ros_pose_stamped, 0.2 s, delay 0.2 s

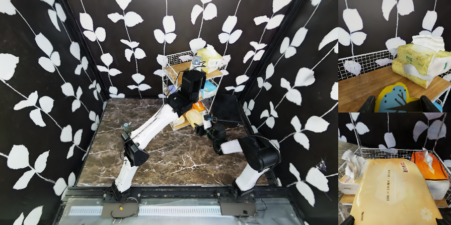R 412 -148 120, 88 42 -22, 43 -90 1, 76. L 448 -63 489, 98 -18 1, -18 -98 2, 53. Camera -128 66 870, 64 -1 -77, 0 -100 1
right_pose: {position: {x: 0.4116, y: -0.1479, z: 0.1199}, orientation: {x: -0.761, y: -0.176, z: -0.609, w: 0.137}}
right_gripper: {position: 0.0764}
left_pose: {position: {x: 0.4476, y: -0.0633, z: 0.4894}, orientation: {x: 0.702, y: -0.057, z: 0.706, w: 0.073}}
left_gripper: {position: 0.0529}

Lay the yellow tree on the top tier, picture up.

right_pose: {position: {x: 0.4715, y: -0.1212, z: 0.1161}, orientation: {x: -0.763, y: -0.170, z: -0.610, w: 0.132}}
right_gripper: {position: 0.0362}
left_pose: {position: {x: 0.4816, y: -0.0703, z: 0.4464}, orientation: {x: 0.720, y: -0.078, z: 0.686, w: 0.067}}
left_gripper: {position: 0.0177}
